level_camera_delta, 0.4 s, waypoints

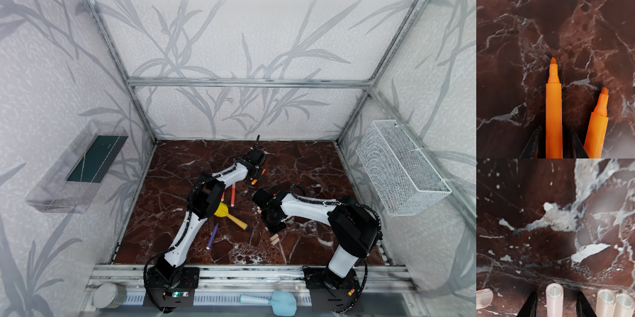R 151 871 308, 0 100 -1, 47 0 -89, 38. L 92 870 605, 21 83 51, 93 0 -38, 26. Camera 884, 1 78 63, 100 -1 0

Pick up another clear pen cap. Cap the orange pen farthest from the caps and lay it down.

R499507500500501499479 L498511500498500501491
